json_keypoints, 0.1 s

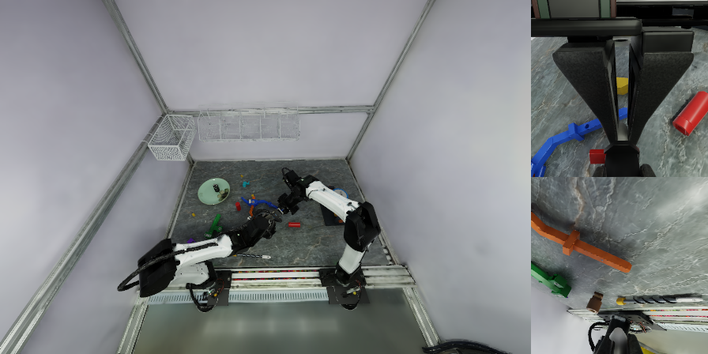R 262 -25 136, -16 54 -83, -71 -65 -28, 9. L 229 5 149, 69 -54 -48, -71 -64 -29, 19. Camera -108 38 889, 62 0 -78, -2 -100 -1
{"right": {"points": [281.3, -89.4, 235.2, 272.1, -15.4, 140.0, 251.6, -34.3, 131.8]}, "left": {"points": [146.2, 70.1, 206.4, 215.1, -7.4, 142.9, 242.7, 17.6, 154.2]}}

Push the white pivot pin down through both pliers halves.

{"right": {"points": [281.3, -89.2, 235.4, 277.4, -10.5, 142.2, 246.3, -39.2, 129.8]}, "left": {"points": [146.0, 70.0, 206.1, 221.7, -1.3, 145.6, 235.9, 11.5, 151.4]}}
